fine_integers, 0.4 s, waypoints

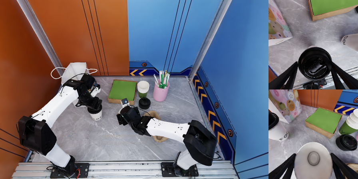R 292 0 136, 73 35 -59, 43 -90 0, 88. L 322 199 169, 20 -8 -98, -35 -94 1, 81. Camera -137 -47 858, 65 -1 -76, -1 -100 0
29242,2,13576,-25690,-5858,-13140,8780,32225,19936,16920,30269,-5475,3222,8122

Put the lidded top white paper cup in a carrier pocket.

29523,438,10888,-25657,-5687,-13559,8514,32922,19634,12768,30304,-5367,3715,7543
